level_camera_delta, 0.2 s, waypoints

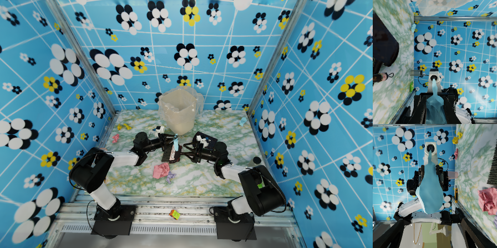R -8 668 383, -97 2 25, 1 100 -3, 81. L -68 666 457, 94 2 35, 1 -100 3, 23. Camera 874, -1 76 65, 100 1 0

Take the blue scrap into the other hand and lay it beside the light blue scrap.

R467496517500503500501 L499500499500500500496
